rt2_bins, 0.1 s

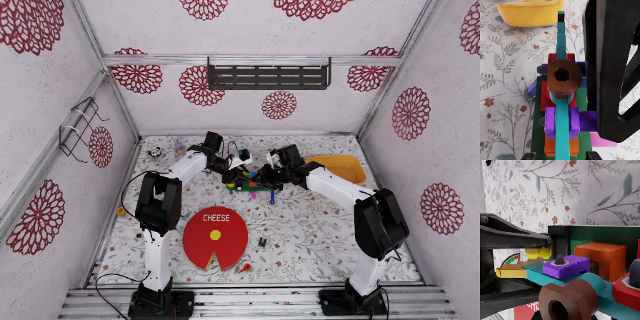R 383 -11 139, 28 69 -67, -1 -70 -71, 23. L 415 32 131, 1 -83 -56, -100 -2 0, 32. Camera -129 61 885, 64 -1 -77, -1 -100 0

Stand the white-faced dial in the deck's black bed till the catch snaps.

0 126 125 132 128 128 128 188 127 132 131 128 128 128 160
